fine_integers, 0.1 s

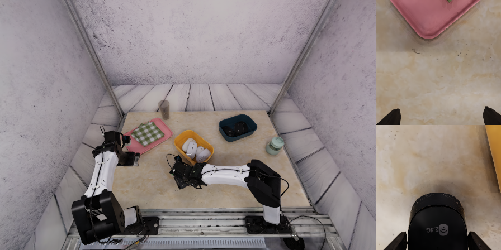R 216 85 61, 39 22 -89, 51 -86 1, 62. L 270 371 140, 33 0 -94, 0 -100 0, 85. Camera -124 63 885, 65 0 -76, -1 -100 -1
21579,8483,6068,-28462,-7902,-6798,6159,26989,37062,14014,-30966,22,-5293,8508

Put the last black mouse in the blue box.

21903,8185,6502,-28534,-7826,-6797,5569,26986,37061,14018,-30964,22,-5296,8580
